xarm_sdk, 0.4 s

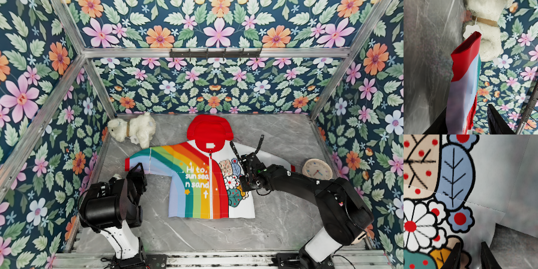R 307 -129 26, 34 9 -94, 26 -97 0, 25. L 360 342 71, 97 1 -23, 23 1 97, 42. Camera -94 77 902, 61 -1 -79, -1 -100 0
right.set_servo_cartesian([307.3, -128.9, 26.3, 179.8, -20.7, 15.0])
right.set_gripper_position(224)
left.set_servo_cartesian([360.2, 342.4, 70.9, 103.4, 0.2, 90.6])
left.set_gripper_position(380)

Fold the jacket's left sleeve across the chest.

right.set_servo_cartesian([307.5, -129.1, 26.3, 179.8, -20.7, 15.1])
right.set_gripper_position(0)
left.set_servo_cartesian([361.7, 342.8, 71.0, 103.2, 0.2, 90.6])
left.set_gripper_position(372)
